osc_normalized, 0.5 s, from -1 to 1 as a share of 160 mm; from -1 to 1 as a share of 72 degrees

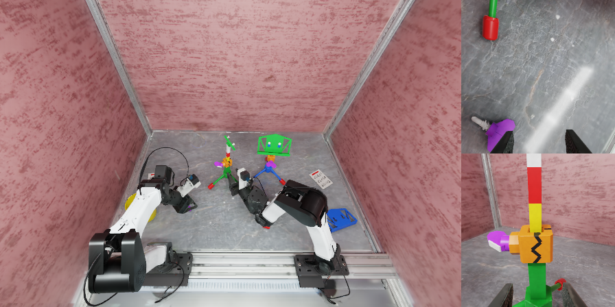R 350 46 141, 87 49 8, 50 -87 -3, 46. L 218 225 105, 19 -52 -83, -74 -63 23, 46. Camera -120 75 863, 63 -2 -78, 0 -100 3

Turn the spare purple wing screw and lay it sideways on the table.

[-0.003, -0.001, 0.001, 0.001, -0.001, -0.002, 0.00, 0.073, 0.075, -0.087, 0.098, 0.157, 0.177, -0.02]
